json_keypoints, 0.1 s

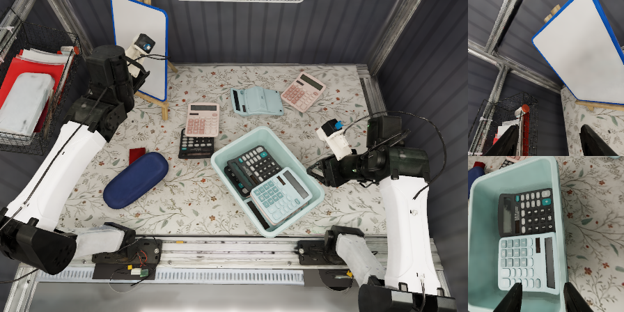R 178 -227 216, 33 54 -77, 50 -80 -34, 38. L 403 279 365, 91 31 -28, -3 -63 -78, 58. Camera -126 -18 870, 46 1 -89, 1 -100 0
{"right": {"points": [138.0, -291.9, 308.9, 163.2, -204.1, 225.8, 192.2, -250.5, 205.9]}, "left": {"points": [293.5, 242.0, 397.8, 401.8, 254.3, 334.4, 403.8, 303.2, 395.0]}}

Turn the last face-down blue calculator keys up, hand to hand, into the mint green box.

{"right": {"points": [178.4, -296.8, 322.5, 188.4, -210.2, 234.3, 231.3, -253.7, 219.0]}, "left": {"points": [293.5, 242.0, 397.9, 401.9, 254.1, 334.5, 403.9, 303.2, 395.2]}}
